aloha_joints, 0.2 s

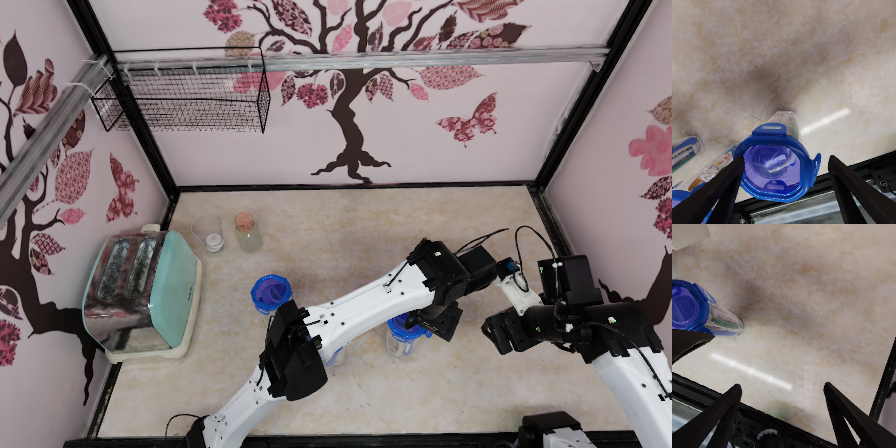R joints 6 49 52 -65 -8 -15, 199 -258 187, 45 19 -87, 39 -92 0, 83. L joints -64 134 137 -88 -12 -33, 232 -103 155, 24 0 -97, -51 -85 -12, 86. Camera -125 51 882, 64 1 -77, -1 -100 -2
[-1.120, 2.336, 2.398, -1.530, -0.210, -0.570, 0.93, 0.109, 0.861, 0.914, -1.134, -0.144, -0.260, 0.91]

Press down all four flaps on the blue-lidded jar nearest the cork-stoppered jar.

[-1.081, 2.220, 2.300, -1.450, -0.117, -0.540, 0.93, 0.109, 0.861, 0.914, -1.134, -0.144, -0.260, 0.90]
